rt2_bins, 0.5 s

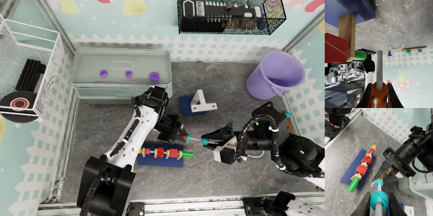R 232 -6 232, 11 84 -52, 83 21 51, 25. L 266 51 147, -30 -76 -58, 90 -43 8, 18. Camera 127 179 750, 40 -8 -91, -4 -100 7

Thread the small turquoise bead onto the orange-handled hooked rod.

0 128 128 128 128 126 127 142 128 128 128 128 128 128 255
